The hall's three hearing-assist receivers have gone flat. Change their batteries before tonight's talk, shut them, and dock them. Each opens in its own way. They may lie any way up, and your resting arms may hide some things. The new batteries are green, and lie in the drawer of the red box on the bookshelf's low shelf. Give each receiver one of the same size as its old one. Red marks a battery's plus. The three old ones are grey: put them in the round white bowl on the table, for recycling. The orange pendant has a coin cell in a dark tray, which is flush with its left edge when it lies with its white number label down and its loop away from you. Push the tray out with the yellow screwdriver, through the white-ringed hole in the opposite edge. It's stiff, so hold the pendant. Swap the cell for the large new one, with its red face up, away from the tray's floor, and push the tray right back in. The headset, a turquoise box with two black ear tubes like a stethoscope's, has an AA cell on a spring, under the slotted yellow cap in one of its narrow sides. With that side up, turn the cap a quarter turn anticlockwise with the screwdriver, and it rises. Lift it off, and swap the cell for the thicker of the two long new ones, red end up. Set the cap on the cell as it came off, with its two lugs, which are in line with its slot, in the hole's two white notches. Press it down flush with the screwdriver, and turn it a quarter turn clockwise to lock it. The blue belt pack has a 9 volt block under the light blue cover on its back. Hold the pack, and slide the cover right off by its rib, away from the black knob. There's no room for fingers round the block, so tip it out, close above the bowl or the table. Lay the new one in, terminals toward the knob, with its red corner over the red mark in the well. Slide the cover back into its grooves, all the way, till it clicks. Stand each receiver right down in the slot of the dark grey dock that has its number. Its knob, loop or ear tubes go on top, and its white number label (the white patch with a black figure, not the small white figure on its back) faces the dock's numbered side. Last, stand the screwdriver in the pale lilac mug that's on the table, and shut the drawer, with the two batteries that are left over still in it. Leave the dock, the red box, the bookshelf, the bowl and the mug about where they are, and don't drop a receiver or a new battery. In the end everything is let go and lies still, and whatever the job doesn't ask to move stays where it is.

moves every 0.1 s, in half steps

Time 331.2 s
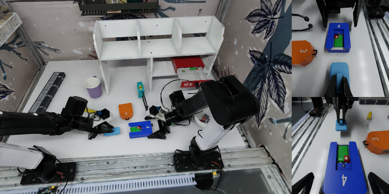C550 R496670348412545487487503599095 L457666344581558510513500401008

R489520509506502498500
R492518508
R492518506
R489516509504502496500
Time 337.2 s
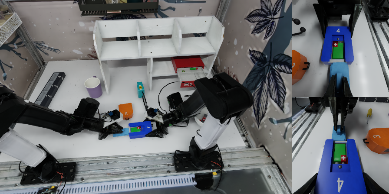C550 R494674349412546489488501599070 L467671345581558508512497401008

L527488512504502496493
L533484514506502494493
L531478514508502494493
L531474516508502492493
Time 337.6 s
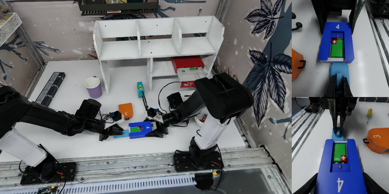C550 R494674349412546489488501599070 L467673345579561508513496401008

L531470516509504490493
L531468516509504488493
L531468516511504489493
L531468516511504489493
L531468516511504489493
L500500500500500500493
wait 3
L494494502
L486490501
L486482503504500496493
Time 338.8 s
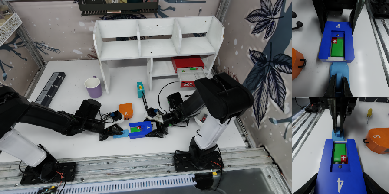C550 R494674349412546489488501599070 L467672345579561509514496401008

L490476505506502492493
L494476504506506492493
L498474502507508490493
L498480498504508492493
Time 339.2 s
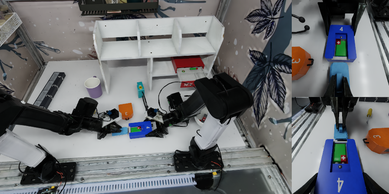C550 R494674349412546489488501599070 L465670347580558511515498401008

L500484496504508494493
L500490494502506496493
L500492494500506496493
L500492496500506496493
